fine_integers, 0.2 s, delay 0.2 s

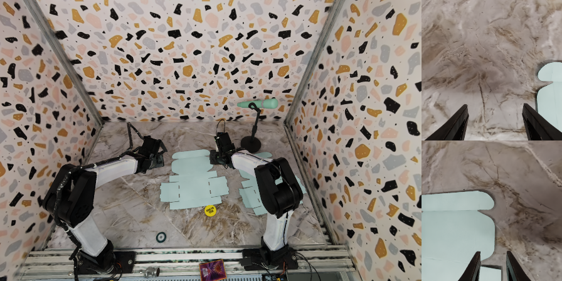R 427 -116 76, 56 25 -79, 14 -97 -21, 28. L 412 189 77, 60 10 -79, 19 -98 2, 61. Camera -142 -67 858, 66 -3 -75, -2 -100 1
42708,-11615,7638,-27583,-1028,-8747,2816,41168,18917,7670,-29171,-2918,-9981,6071

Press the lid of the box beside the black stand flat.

42708,-6554,5943,-27537,-1030,-4470,976,41714,14371,5808,-31172,-2488,-6033,5062
